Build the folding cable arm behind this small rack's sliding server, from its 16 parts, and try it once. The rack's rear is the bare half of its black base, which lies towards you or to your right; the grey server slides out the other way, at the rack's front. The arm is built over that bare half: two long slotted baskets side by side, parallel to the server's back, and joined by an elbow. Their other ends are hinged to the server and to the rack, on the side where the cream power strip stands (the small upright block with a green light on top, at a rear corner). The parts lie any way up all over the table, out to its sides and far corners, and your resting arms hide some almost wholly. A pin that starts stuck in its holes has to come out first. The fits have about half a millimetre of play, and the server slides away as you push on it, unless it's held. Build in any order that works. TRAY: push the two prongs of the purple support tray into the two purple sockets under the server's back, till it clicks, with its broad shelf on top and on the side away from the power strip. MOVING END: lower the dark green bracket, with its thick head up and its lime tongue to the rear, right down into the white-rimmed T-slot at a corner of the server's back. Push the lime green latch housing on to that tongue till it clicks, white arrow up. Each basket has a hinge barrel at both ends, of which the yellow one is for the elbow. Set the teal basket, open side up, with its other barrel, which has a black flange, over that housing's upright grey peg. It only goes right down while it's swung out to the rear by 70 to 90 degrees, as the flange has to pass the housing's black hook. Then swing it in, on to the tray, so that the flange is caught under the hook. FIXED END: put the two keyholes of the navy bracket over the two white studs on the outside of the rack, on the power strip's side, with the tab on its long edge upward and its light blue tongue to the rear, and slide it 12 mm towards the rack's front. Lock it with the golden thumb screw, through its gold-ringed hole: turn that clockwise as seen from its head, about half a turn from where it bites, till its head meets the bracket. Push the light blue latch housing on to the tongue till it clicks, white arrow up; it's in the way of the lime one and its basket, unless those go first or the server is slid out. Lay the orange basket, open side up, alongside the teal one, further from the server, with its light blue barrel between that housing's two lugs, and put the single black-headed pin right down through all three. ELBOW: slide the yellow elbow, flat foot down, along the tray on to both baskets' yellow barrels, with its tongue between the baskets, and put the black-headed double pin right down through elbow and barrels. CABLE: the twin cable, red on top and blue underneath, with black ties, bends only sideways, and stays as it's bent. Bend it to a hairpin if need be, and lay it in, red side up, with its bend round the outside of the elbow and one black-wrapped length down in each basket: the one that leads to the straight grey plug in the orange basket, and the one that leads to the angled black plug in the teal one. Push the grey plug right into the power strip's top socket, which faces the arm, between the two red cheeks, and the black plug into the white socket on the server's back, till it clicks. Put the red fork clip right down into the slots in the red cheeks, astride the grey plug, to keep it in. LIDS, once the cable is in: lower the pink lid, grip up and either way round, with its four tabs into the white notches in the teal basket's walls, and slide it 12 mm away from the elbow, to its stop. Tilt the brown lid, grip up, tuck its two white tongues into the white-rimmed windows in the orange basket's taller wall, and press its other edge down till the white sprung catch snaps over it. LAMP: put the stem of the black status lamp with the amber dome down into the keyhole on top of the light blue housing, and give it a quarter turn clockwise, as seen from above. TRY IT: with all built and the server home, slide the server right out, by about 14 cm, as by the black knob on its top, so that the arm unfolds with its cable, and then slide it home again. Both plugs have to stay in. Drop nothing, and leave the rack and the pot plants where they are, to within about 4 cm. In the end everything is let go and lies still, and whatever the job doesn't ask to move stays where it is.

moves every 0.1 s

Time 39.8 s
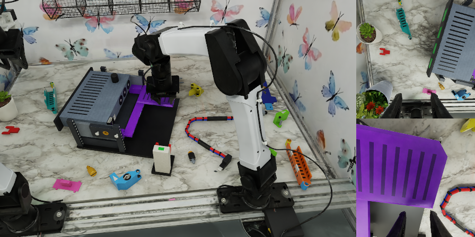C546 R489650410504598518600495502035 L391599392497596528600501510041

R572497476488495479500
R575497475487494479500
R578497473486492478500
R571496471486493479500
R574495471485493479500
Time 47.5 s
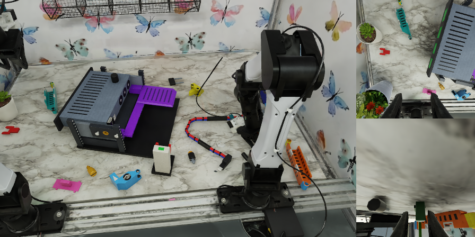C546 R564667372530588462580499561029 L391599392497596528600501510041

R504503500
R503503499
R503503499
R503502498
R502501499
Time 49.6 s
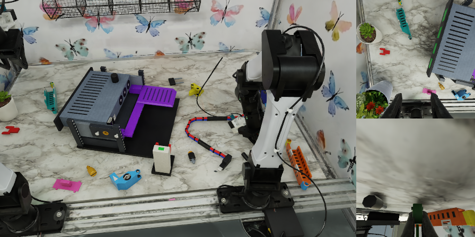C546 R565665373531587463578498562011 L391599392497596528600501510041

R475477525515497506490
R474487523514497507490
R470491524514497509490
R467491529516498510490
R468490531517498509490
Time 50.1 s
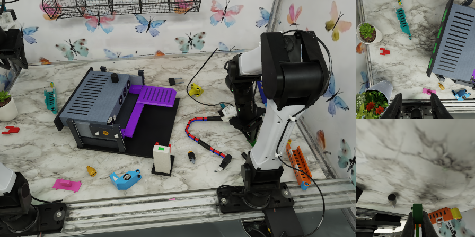C546 R556661380527594478574495567011 L391599392497596528600501510041

R464487533519498511490
R462486533520497513490
R463486531519497512490
R460483531519497514490
R457481531519497515490
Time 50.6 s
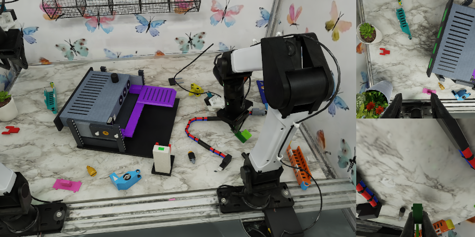C546 R545658387517598495570491571011 L391599392497596528600501510041

R459481529518497515490
R456478528518496516490
R454475527518496517490
R455474526517495516490
R453471524517495518490
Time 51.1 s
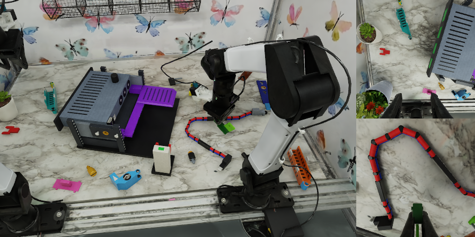C546 R531654393503599511566490574011 L391599392497596528600501510041

R452468522517495519490
R453468520516495518490
R446462518516493521490
R440457517517491523490
R435450513518490526490
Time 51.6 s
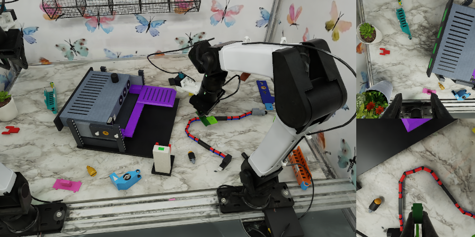C546 R515646395485596522559491580011 L391599392497596528600501510041

R433445509518489528490
R433442503517488529490
R434441498515487529490
R437445496513488528490
R440449497512489527490
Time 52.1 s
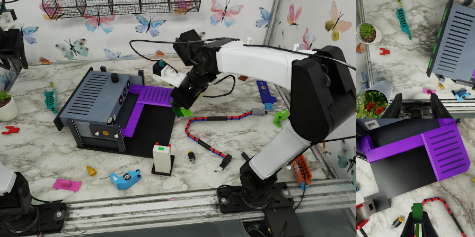C546 R495634391458586528548495588011 L391599392497596528600501510041

R447455499511490525490
R446459500511490525490
R444462500511489525490
R444465499510490524490
R443474498509489523490
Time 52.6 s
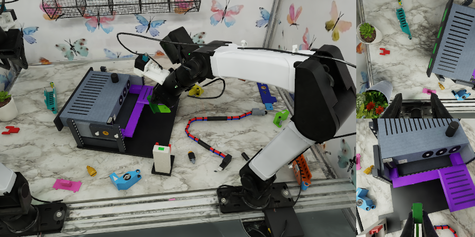C546 R479627389439574527537496593011 L391599392497596528600501510041

R444483497508489523490
R445487497507489522490
R455483499507492520490
R459477499507493520490
R464475498507493519490
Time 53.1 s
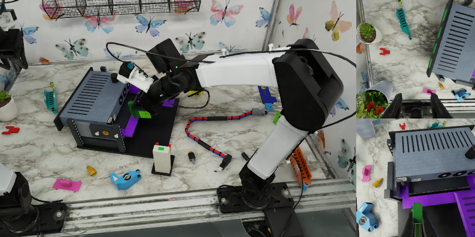C546 R466630386427565523528498596011 L391599392497596528600501510041

R467478495506493518490
R470481495505493516490
R474481495505494514490
R476479497505495514490
R478479497505495513490
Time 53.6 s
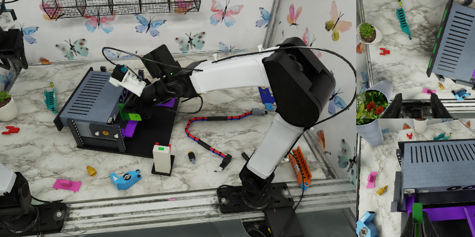C546 R459631384422559520523498597011 L391599392497596528600501510041

R479480497504495513490
R479481496504495512490
R481482496503496512490
R484481496503496511490
R486481498503497510490
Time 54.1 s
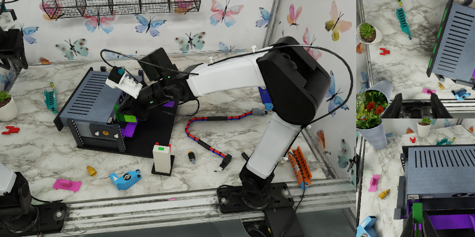C546 R456631383419556518521498598011 L391599392497596528600501510041

R488480499503497510490
R488481499503498509490
R489481499503498509490
R489482499503498509490
R490483500503498508490
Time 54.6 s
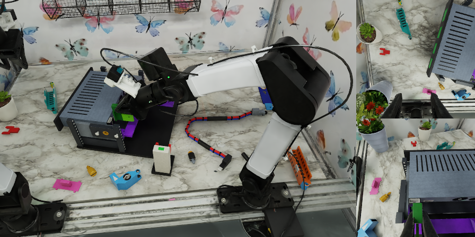C546 R455629383417553517520499598011 L391599392497596528600501510041

R493486501503498506490
R495490501502499504490
R497493501502500503490
R499496501
R500498501
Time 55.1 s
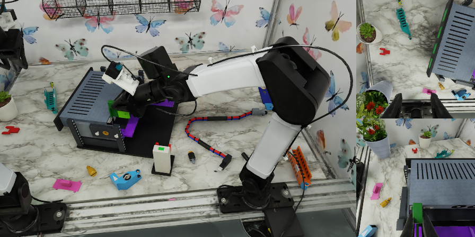C546 R453626383414548518519497598011 L391599392497596528600501510041

hold
hold
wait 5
R499501500500500499490
R496503500
R495504500
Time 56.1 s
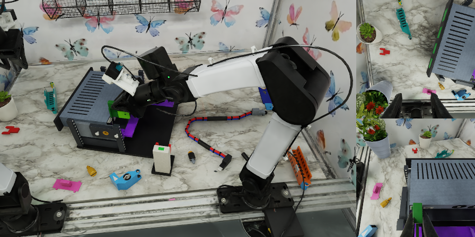C546 R453627382414548517518497598011 L391599392497596528600501510041

R493506500499500499490
R492508501
R491509502
R492506503
R494503504
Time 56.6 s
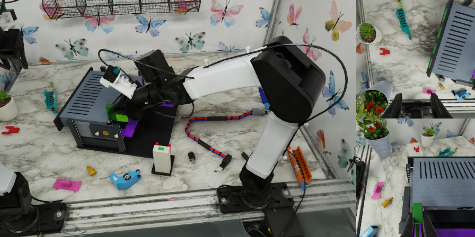C546 R451629381414549516517498598011 L391599392497596528600501510041

R495501504
R496501504
R496501504
R496501504
R496501503
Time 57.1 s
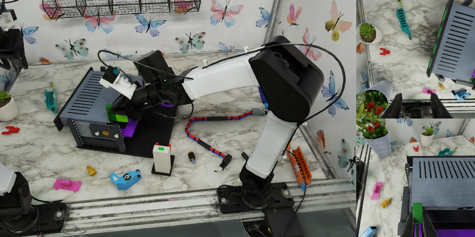C546 R451630382415550516518498598011 L391599392497596528600501510041

R497498503
R497496502
R498496501
R499498501
hold
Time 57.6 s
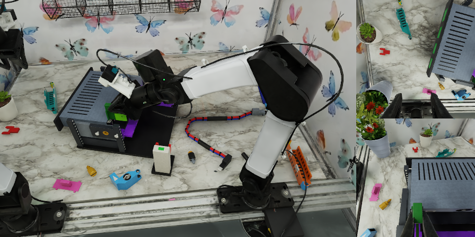C546 R450629383415549517518498598011 L391599392497596528600501510041

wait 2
R500503500499499500490
R500506500
R500509500
R501511499
R502515499
R503520498
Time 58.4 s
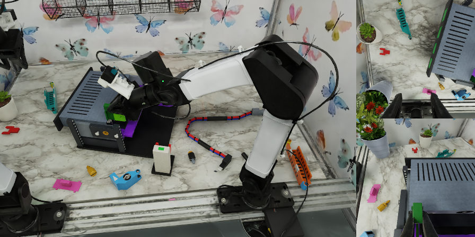C546 R449630383414548517518497598011 L391599392497596528600501510041

R504524497
R505528497498499497490
R507529497497500495490
R509532496496500493490
R512535495495501492490
